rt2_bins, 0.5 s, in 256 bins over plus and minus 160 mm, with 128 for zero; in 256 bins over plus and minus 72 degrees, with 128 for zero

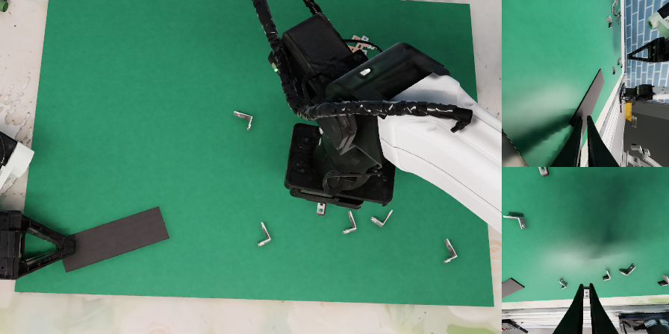R 244 -149 60, -1 2 -100, -19 -98 -2, 7. L 197 132 19, 8 -85 -52, -19 -52 83, 6. Camera 1 -3 854, 32 -8 -94, -4 -100 7

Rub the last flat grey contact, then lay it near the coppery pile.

0 122 232 125 131 127 157 255 128 128 128 128 127 128 235
